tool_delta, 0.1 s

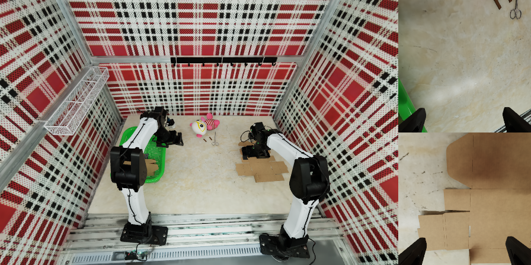R 313 775 499, -1 98 17, 100 -1 8, 87. L -120 706 528, 39 91 12, 92 -37 -14, 86. Camera 855, 1 75 66, 100 -2 0

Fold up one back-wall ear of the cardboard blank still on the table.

R529495532498503500500 L500500500500500500501
